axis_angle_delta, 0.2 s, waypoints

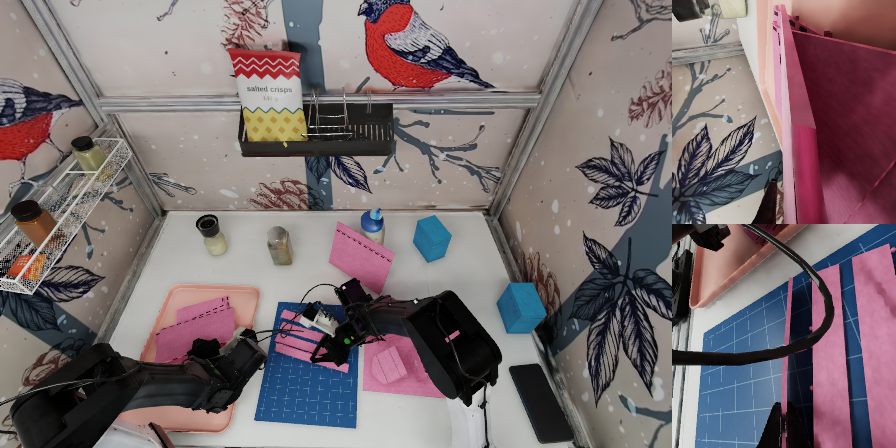R 240 16 23, -27 73 -63, 82 -18 -55, 5. L 249 299 57, 67 65 -37, -36 -16 -92, 9. Camera -86 -64 875, 67 4 -74, 4 -100 -2

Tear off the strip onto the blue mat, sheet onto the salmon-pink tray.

right position: -0.6 0.0 -0.2; rotation: -0.43 0.80 0.42 1.2; gripper: 2.0
left position: 0.0 0.3 -0.1; rotation: 0.45 -0.80 0.40 2.4; gripper: 2.6
